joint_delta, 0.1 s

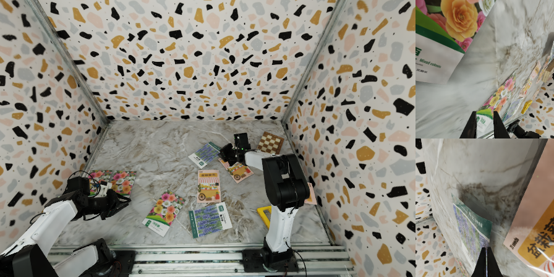R joints 10 115 66 -2 -26 68, 460 -142 42, 48 54 -69, -53 -45 -72, 2. L joints 22 65 29 -44 40 -22, 204 270 63, 36 -55 -75, 50 -56 66, 18. Camera -57 -59 797, 64 -2 -77, -1 -100 1

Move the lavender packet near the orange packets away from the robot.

R510531513584554546498 L468589540455547639501
